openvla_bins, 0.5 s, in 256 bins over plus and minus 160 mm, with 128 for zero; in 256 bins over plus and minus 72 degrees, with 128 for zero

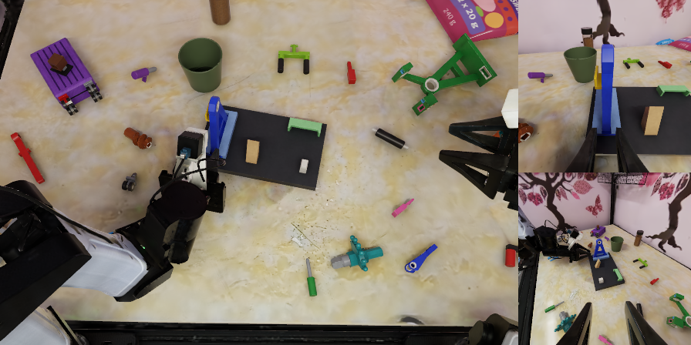R 247 -35 535, -84 -29 46, 47 -81 35, 40. L -88 -28 725, 20 -73 65, 98 19 -9, 23. Camera 712, -1 -41 -91

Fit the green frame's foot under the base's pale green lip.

132 126 146 129 142 120 109 125 133 123 125 130 138 61
